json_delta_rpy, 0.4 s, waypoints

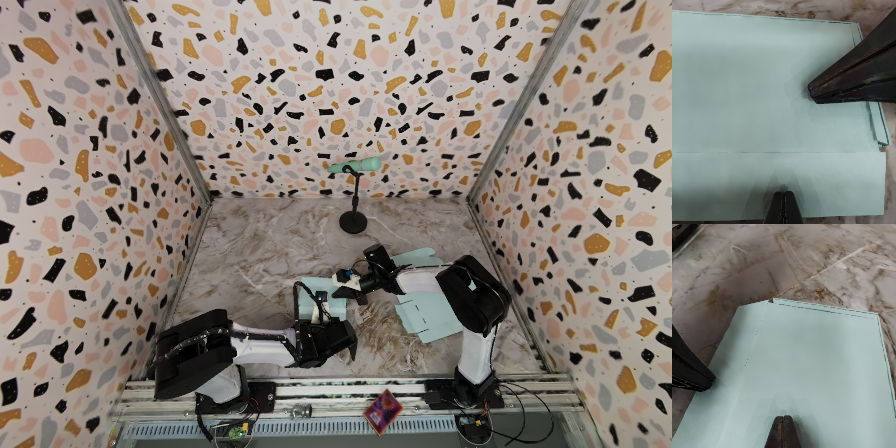R 266 37 54, -11 87 -48, 99 14 2, 0. L 196 71 41, 73 -11 -68, -5 -99 11, 0. Camera -129 63 868, 65 -3 -76, -2 -100 2

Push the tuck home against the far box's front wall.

{"right": {"position": {"x": -1.9, "y": 1.0, "z": -1.7}, "rotation": {"roll": -0.6, "pitch": 0.4, "yaw": 0.1}}, "left": {"position": {"x": -0.7, "y": -5.7, "z": -3.4}, "rotation": {"roll": -0.8, "pitch": 0.0, "yaw": -0.4}}}
